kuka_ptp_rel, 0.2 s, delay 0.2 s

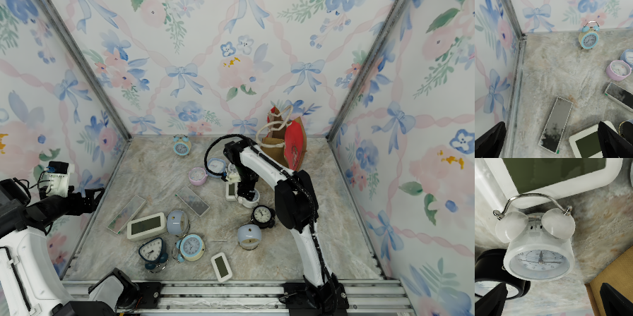R joints 33 130 116 -84 12 -42, 363 -113 83, -2 -25 -97, 97 -25 5, 92. L joints 47 57 60 -51 37 35, 250 421 265, 80 -2 -60, -5 -100 -3, 91. Camera -46 -48 796, 63 0 -78, 0 -100 0

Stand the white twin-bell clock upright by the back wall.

R: PTP_REL {A1 0.00, A2 -0.51, A3 -0.86, A4 0.54, A5 -0.09, A6 -0.11}
L: PTP_REL {A1 -0.32, A2 -0.24, A3 -0.24, A4 0.31, A5 -0.33, A6 -0.44}
L: GRIP(91.8)
